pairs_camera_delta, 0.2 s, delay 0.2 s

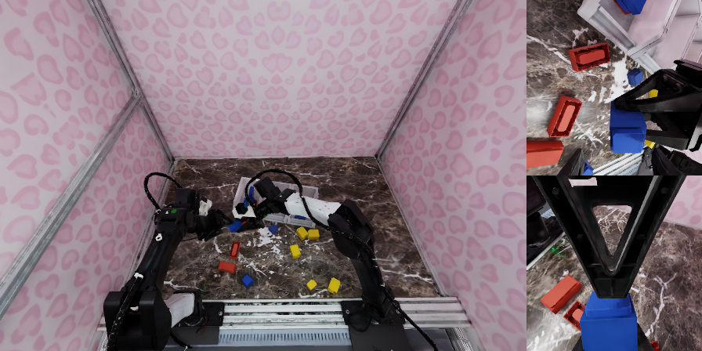R -96 195 840, -82 56 12, -41 -72 56, 31. L -140 187 799, 61 25 75, 68 -65 -33, 53. Camera 889, -1 -64 -77

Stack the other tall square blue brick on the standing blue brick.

R: position x=+1 y=+1 z=+3 rotation rx=-0.2 ry=+0.4 rz=-0.1 grip=-31 | L: position x=+27 y=+3 z=+23 rotation rx=+2.7 ry=-2.4 rz=-0.6 grip=+1
